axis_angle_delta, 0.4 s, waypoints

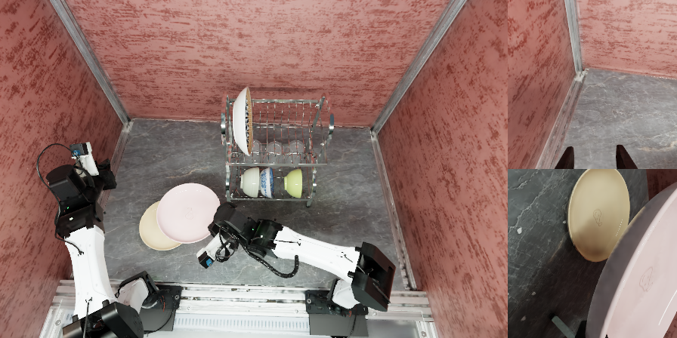R 185 103 175, 32 65 -70, 36 60 72, 6. L 328 435 295, 90 19 -39, 21 -98 0, 30. Camera -81 -11 991, 51 -1 -86, 3 -100 3

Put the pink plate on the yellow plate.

right position: 1.7 7.9 -4.6; rotation: -0.78 0.04 0.62 9.5; gripper: 0.0
left position: 0.0 0.0 0.0; gripper: 3.0
